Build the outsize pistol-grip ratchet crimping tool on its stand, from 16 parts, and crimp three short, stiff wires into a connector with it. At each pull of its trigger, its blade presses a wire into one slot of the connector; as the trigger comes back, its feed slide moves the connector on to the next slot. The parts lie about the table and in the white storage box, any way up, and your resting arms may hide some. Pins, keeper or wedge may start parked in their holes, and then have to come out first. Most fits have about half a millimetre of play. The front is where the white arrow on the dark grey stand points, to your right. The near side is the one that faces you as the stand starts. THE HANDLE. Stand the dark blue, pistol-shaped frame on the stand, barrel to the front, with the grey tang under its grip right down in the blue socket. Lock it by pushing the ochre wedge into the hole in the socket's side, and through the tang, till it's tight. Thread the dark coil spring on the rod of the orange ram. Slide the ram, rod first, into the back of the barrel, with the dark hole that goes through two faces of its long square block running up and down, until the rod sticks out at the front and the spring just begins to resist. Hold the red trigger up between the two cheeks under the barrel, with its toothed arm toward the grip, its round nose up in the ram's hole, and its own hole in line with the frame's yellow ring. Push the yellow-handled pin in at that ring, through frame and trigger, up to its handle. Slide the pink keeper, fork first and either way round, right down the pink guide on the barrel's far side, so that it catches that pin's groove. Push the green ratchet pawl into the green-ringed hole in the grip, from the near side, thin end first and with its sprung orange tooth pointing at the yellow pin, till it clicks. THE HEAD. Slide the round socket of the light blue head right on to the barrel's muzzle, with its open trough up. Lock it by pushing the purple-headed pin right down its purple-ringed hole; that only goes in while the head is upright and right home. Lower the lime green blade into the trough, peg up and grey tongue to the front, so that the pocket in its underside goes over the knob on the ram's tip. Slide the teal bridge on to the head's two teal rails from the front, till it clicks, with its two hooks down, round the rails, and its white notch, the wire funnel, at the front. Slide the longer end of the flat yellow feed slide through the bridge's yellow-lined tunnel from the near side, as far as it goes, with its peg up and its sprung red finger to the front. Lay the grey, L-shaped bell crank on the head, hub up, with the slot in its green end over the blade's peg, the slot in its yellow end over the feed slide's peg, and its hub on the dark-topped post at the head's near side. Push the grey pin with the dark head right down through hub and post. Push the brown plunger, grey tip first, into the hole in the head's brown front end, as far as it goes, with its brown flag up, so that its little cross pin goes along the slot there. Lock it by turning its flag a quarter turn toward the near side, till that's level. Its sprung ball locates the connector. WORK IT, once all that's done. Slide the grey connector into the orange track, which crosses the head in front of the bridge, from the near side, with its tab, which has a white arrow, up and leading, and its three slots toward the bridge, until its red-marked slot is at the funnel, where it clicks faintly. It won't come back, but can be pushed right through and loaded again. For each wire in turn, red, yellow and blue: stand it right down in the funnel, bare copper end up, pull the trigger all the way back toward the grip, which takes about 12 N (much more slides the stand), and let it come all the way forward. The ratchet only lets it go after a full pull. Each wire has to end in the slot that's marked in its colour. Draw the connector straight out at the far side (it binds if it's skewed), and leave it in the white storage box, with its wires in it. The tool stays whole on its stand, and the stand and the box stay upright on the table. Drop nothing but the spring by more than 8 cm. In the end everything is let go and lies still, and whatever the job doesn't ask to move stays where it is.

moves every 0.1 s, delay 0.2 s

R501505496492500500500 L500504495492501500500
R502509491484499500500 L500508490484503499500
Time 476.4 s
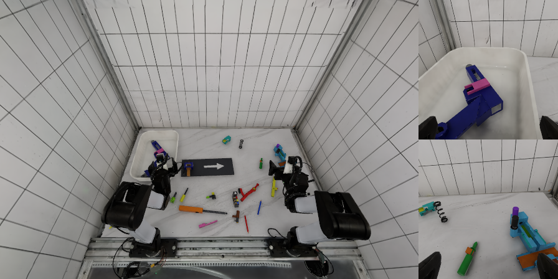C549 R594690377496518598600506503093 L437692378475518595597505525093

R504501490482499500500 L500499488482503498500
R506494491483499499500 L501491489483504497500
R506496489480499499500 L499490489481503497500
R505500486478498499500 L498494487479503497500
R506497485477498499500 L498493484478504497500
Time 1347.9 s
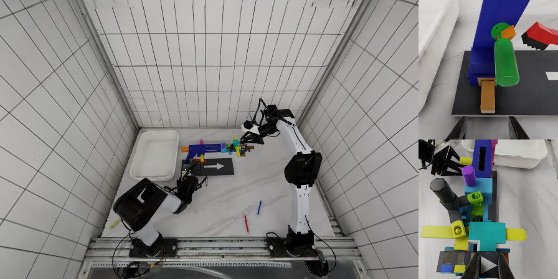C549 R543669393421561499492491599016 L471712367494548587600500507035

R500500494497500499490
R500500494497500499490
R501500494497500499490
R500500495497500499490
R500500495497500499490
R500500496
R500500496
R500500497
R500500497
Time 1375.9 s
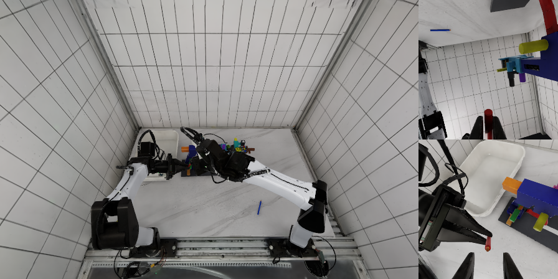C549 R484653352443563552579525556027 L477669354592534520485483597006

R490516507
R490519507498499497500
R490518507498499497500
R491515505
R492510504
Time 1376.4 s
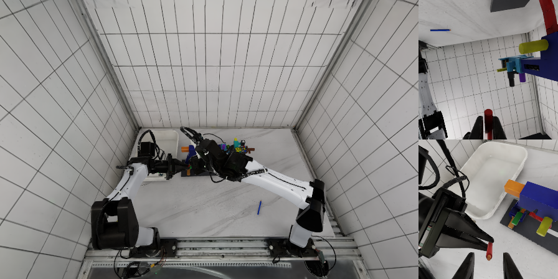C549 R482655354443563552579526556027 L477669354592534520485483597006

R493506503
R493506503
R493506503
R493506503
R494505503
R496502502
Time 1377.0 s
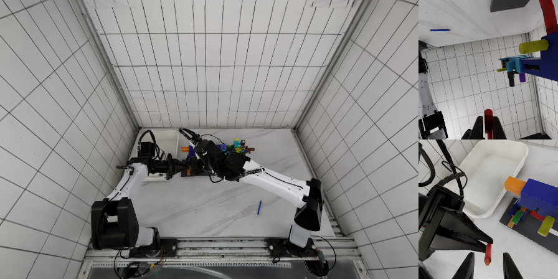C549 R481657354443565551579525556027 L477669354592534520485483597006

R498499501
R500497500
hold
hold
hold
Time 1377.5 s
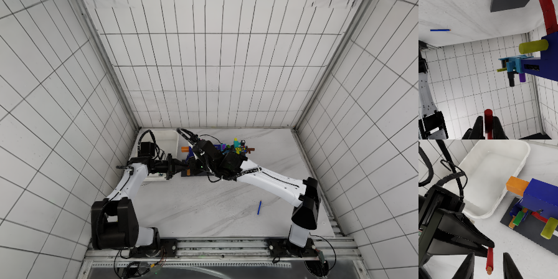C549 R480658355443565551579525556027 L477669354592534520485483597006

R501499500500501500473
R501499500500501500473
R500499500500501500491
R500499499500500500495
R500499500500500501495
R500499500500500501495
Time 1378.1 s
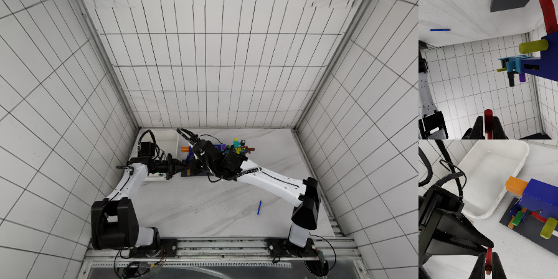C549 R480658355443565551579525556006 L477669354592534520485483597006

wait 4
L501500500500500500516
L501500500500500500516
L501500500500500500513
hold
R502502499
R502503499
R502502499 L494498494499501500500
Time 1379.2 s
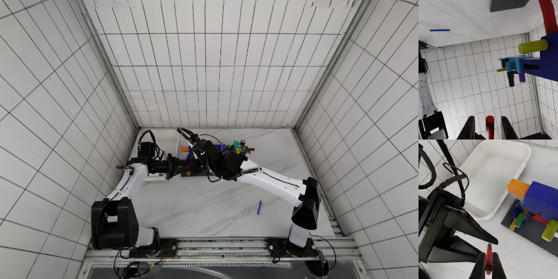C549 R480657355442564551578526557006 L477669354592534520485482597021

R502502499 L488496489499502500500
R502501499 L485494487499503500500
R502501499 L488492490500503499500
L491491494
R501498500 L492491497500501498500
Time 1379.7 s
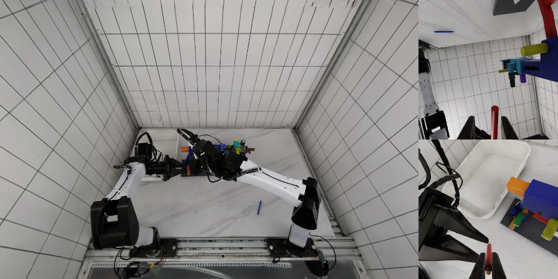C549 R480658355443565551579525557006 L473669352592535519486484598021

R501497500 L490490500
R501497500 L490490501
R501497500 L491490502501500499500
R501498500 L491491502
L492491501502500498500
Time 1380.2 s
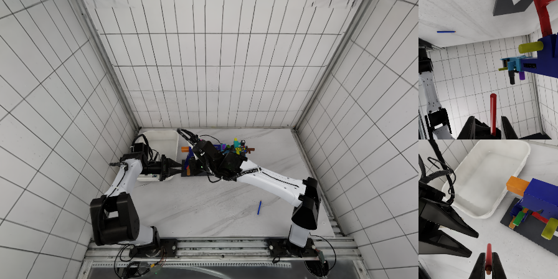C549 R480658355443564551578525557006 L470668352592535519486483598021

L494492501
L497493500
L499493501
L499493501
L498493502
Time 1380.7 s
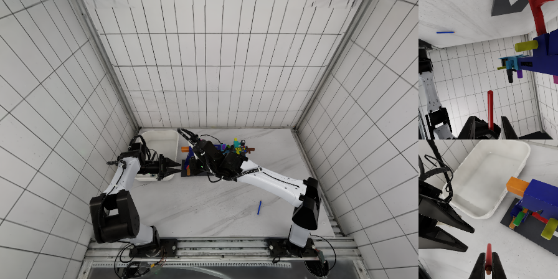C549 R480658355443564551578525557006 L468668352591535520486482597021

L498493501
L499494501
L500497500
hold
hold
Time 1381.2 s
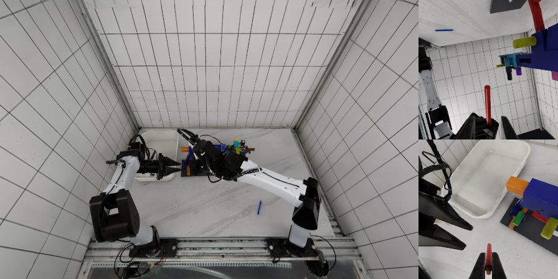C549 R480658355443564551579525557006 L468666352592534520486482597021

hold
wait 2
R513494500499501498495
R527488500499501496495
R534484500498501496495
R538479502499501496495
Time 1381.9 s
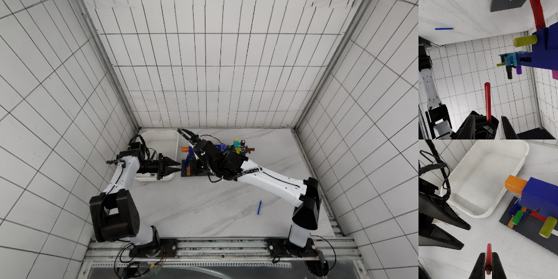C549 R483658355445566551580524555006 L468666352592533520486482597021

R537482504498501496495
R535486505498500495495
R535488507497500495495
R536488507497500495495
R535487507497500495495
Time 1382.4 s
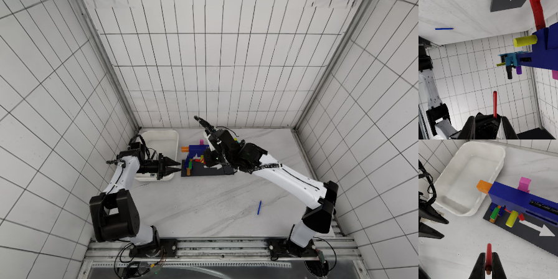C549 R499649359450568554584523549006 L468666352592533520486482597021

R536486507497500495495
R536487507497500495495
R535489507497500495495
R535490507496500494495
R535490508496501494495
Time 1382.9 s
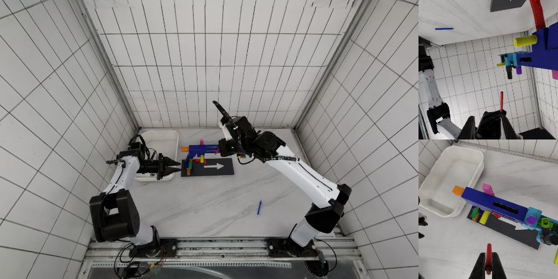C549 R515641366457571556588520543006 L468666352592533520486482597021

R534492509496501494495
R534499511494502493495
R534505513492503492495
R532508515491503492495
R530512519491505492495
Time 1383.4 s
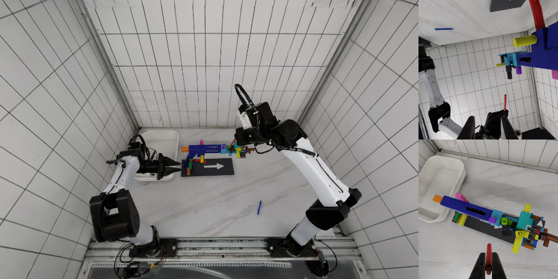C549 R532632372464572560592517534006 L468666352592533520486482597021

R529514522491506492495
R527514524492507492495
R520522529492511492495
R514531533492516492495
R508533527492514492495
